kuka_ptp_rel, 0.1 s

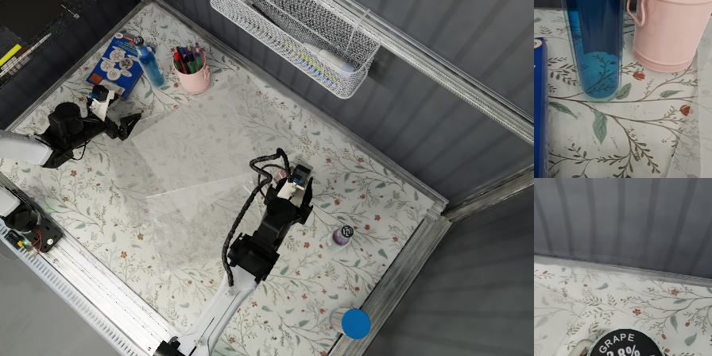R joints 5 94 67 5 -3 -2, 504 -240 234, 91 16 -38, 17 -99 0, 30. L joints 2 98 25 51 4 -1, 410 308 68, 92 -4 -38, -3 -100 4, 93. Camera 244 -343 1120, 23 18 -96, 62 -78 0

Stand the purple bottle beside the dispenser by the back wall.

R: GRIP(0.0)
